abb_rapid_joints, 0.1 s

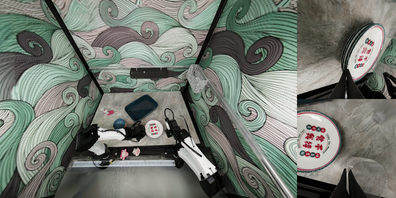R joints 22 38 29 -53 6 -1, 169 -251 100, 48 8 -87, 35 -93 10, 7. L joints -67 90 43 -9 -6 -97, 154 -30 52, 30 -48 -82, 43 -70 57, 4. Camera -135 -70 894, 65 0 -76, -1 -100 -1
T_ROB_R: MoveAbsJ [22.4,37.7,29.3,-53.2,6.4,-1.4], vmax, fine, tool0;
T_ROB_R: g_MoveTo 6.7;
T_ROB_L: MoveAbsJ [-67.0,90.2,43.0,-8.5,-6.2,-97.1], vmax, fine, tool0;
T_ROB_L: g_MoveTo 3.9;

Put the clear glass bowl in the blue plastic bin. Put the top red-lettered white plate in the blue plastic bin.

T_ROB_R: MoveAbsJ [22.7,37.3,29.2,-52.7,6.7,-1.2], vmax, fine, tool0;
T_ROB_R: g_MoveTo 0.0;
T_ROB_L: g_MoveTo 0.0;
